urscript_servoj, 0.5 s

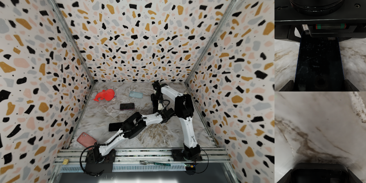R joints 19 137 113 -57 3 19, 473 -152 16, 15 0 -99, 0 -100 0, 74. L joints -64 147 113 -24 -51 -48, 373 -153 35, 84 4 -53, 3 -100 -3, 71. Camera -54 61 794, 64 -2 -77, -1 -100 1
servoj([0.3266, 2.3985, 1.9650, -0.9924, 0.0513, 0.3252]) # right
rq_move(53) # right
servoj([-1.1130, 2.5650, 1.9804, -0.4194, -0.8866, -0.8384]) # left
rq_move(62) # left

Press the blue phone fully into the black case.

servoj([0.3266, 2.3985, 1.9650, -0.9920, 0.0491, 0.3257]) # right
rq_move(102) # right
servoj([-1.0965, 2.5825, 1.9941, -0.3840, -0.8558, -0.8060]) # left
rq_move(102) # left
